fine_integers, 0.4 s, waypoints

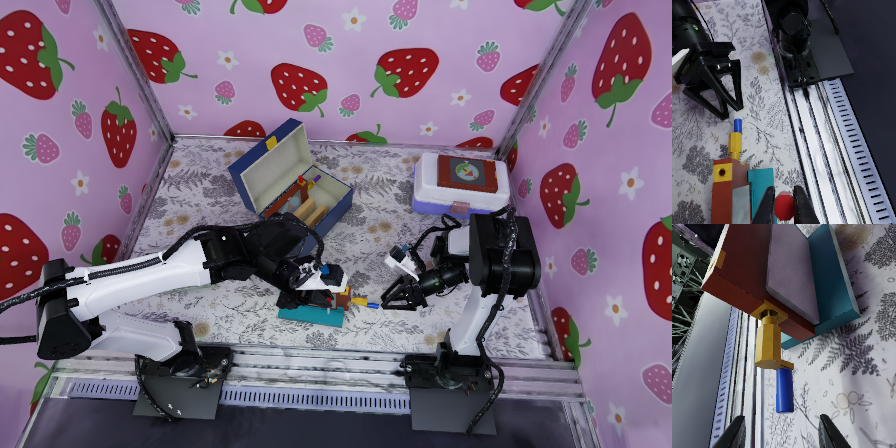R 150 -161 69, -29 88 -38, 70 -7 -71, 44. L 86 -19 215, -15 -72 -68, -98 21 0, 11. Camera -194 -42 911, 56 1 -83, 4 -100 1
14977,-16078,6932,-17197,-9672,-2462,4398,8622,-1904,21535,15172,-18846,6662,1113

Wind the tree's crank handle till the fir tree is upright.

14672,-14470,6007,-17357,-9435,-2468,3176,8618,-1878,21516,15171,-18854,6648,0
